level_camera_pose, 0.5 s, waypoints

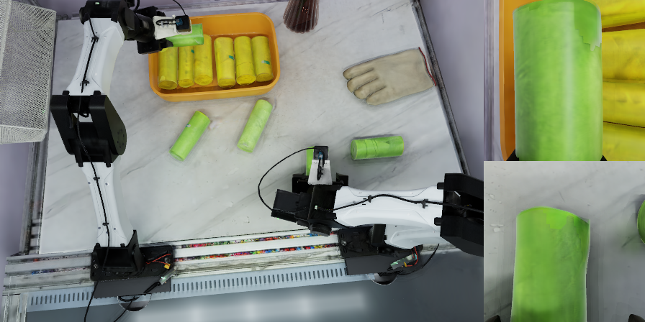R 185 865 226, 19 73 65, 98 -18 -9, 77. L -201 788 588, 41 82 40, 8 41 -91, 40. Camera 909, -1 95 30, 100 1 0
R546716307519573565598482491077 L450697397541582540508541409040

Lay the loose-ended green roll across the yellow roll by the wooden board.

R545723307518573566598484491078 L450707397541583537507538408000
